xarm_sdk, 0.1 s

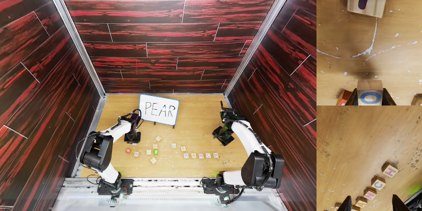R 228 -322 115, -1 0 -100, -84 -55 1, 51. L 253 221 36, -3 0 -100, 1 -100 0, 28. Camera -112 55 891, 63 0 -78, 0 -100 0
right.set_servo_cartesian([227.6, -322.3, 115.2, 179.6, 0.4, -56.8])
right.set_gripper_position(463)
left.set_servo_cartesian([252.9, 221.3, 35.7, -179.9, 1.6, 0.6])
left.set_gripper_position(252)

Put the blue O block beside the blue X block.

right.set_servo_cartesian([227.6, -322.3, 115.2, 179.5, 0.5, -56.7])
right.set_gripper_position(468)
left.set_servo_cartesian([257.9, 223.2, 26.9, -179.8, 0.4, 0.2])
left.set_gripper_position(0)
